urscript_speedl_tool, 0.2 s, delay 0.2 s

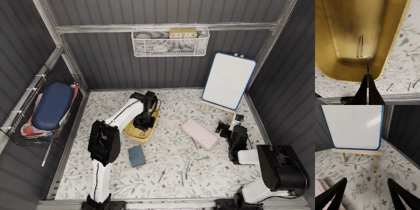R 376 800 495, 18 35 92, 96 13 -23, 90. L -86 796 465, -1 100 -1, 98 1 -19, 2. Camera 890, -2 78 62, 100 2 0

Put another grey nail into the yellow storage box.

speedl(in_tool([0.000, 0.000, 0.000, 0.00, 0.00, 0.00]), a=5) # right
rq_move(0) # right
speedl(in_tool([0.033, -0.038, 0.105, -0.01, -0.09, 0.04]), a=5) # left
rq_move(255) # left
